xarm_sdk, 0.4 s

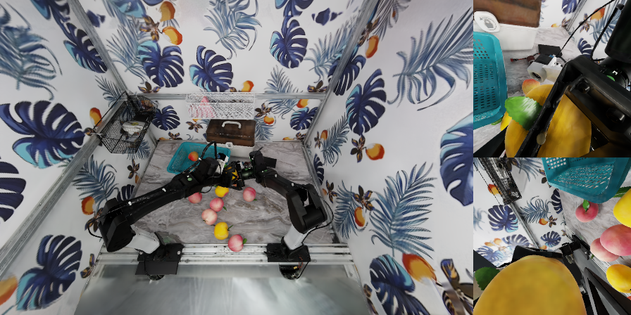R 291 -3 216, -14 97 -18, -32 -22 -92, 93. L 303 -23 218, 51 -60 -62, -48 -79 37, 70. Camera -126 -63 895, 63 1 -78, 0 -100 0
right.set_servo_cartesian([290.7, -3.1, 215.6, -101.3, 20.1, 4.0])
right.set_gripper_position(842)
left.set_servo_cartesian([303.2, -22.9, 217.9, 149.2, -44.1, -8.8])
left.set_gripper_position(639)

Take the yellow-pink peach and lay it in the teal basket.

right.set_servo_cartesian([274.1, -69.2, 208.2, -107.7, 20.9, 3.9])
right.set_gripper_position(850)
left.set_servo_cartesian([287.9, -10.9, 213.8, 152.7, -42.0, -12.4])
left.set_gripper_position(273)
